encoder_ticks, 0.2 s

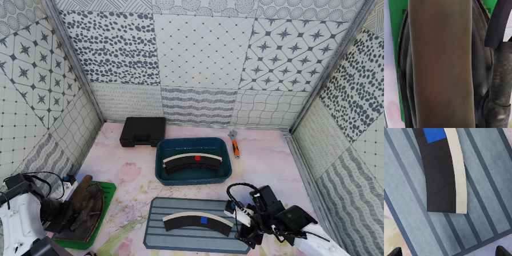R joints 27 56 38 -52 -13 -34, 163 -172 90, 16 36 -92, 90 -43 -1, 79. L joints 49 70 55 -65 10 52, 170 452 118, 24 -1 -97, -8 -100 0, 33. Camera -55 14 820, 69 1 -72, 4 -100 2
2361,2685,2482,1454,1897,1656,79,2604,2845,2670,1307,2163,2643,33

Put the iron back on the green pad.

2361,2682,2481,1454,1897,1656,79,2610,2899,2622,1318,2163,2633,0
